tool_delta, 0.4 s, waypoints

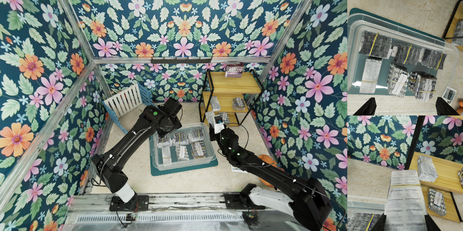R 228 649 468, -10 24 97, 97 -19 15, 42. L -15 613 412, 18 90 40, 87 -33 37, 73. Camera 885, 0 77 63, 100 0 0

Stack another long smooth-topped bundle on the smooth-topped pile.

R506418455515508480487 L506528496493501488499
